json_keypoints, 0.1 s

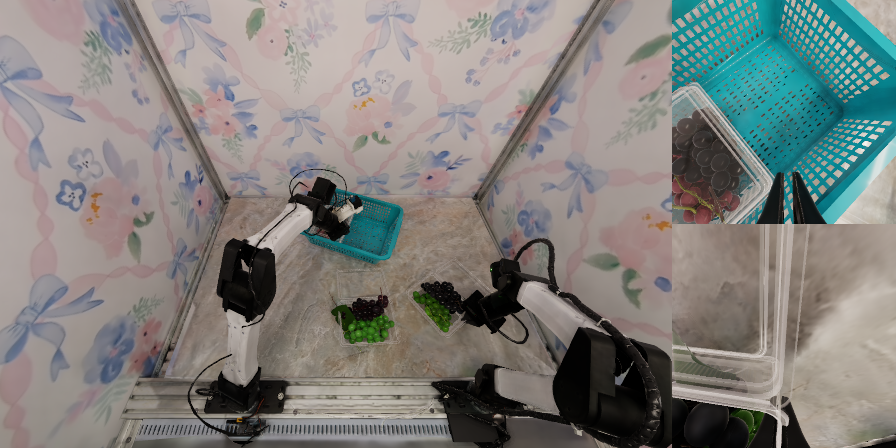R 191 -324 40, 3 20 -98, -82 -56 -14, 2. L 457 39 135, 25 -55 -79, -88 -47 4, 7. Camera -49 74 797, 63 0 -78, 0 -100 0
{"right": {"points": [187.1, -348.9, 157.7, 199.7, -318.4, 41.8, 181.9, -330.6, 38.7]}, "left": {"points": [426.1, 105.5, 230.8, 444.8, 33.1, 136.0, 468.4, 45.6, 134.8]}}

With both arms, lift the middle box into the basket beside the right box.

{"right": {"points": [178.0, -342.0, 158.7, 195.0, -314.6, 42.6, 176.8, -322.6, 39.8]}, "left": {"points": [390.2, 78.3, 273.0, 425.8, 0.5, 187.2, 452.1, 21.4, 185.7]}}
